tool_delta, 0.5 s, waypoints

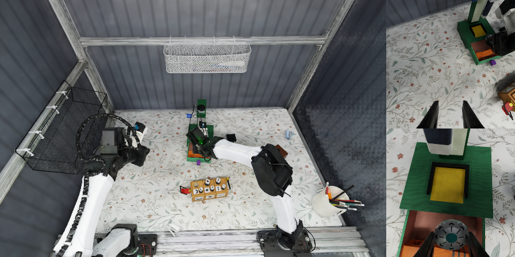R 40 803 550, -2 75 66, 100 1 2, 41. L -204 636 413, 28 70 65, 92 0 -39, 28. Camera 880, -1 77 63, 100 1 0

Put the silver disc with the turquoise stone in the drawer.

R477503520499498499495 L500500500500500500499
